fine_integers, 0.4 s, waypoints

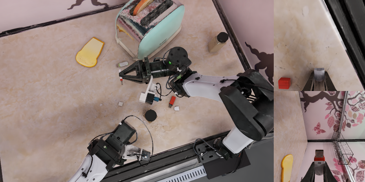R 354 -14 177, 14 99 0, 2 0 100, 16. L 111 65 14, -13 -20 -97, -86 50 1, 15. Camera 164 7 750, 21 -8 -97, -30 -95 1
35399,-1377,17689,1726,21595,21521,1592,11092,6472,1394,14586,-25275,1602,1534

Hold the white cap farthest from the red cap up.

35399,-1377,17713,1718,21588,21521,0,11458,5917,3251,14438,-25214,2804,0
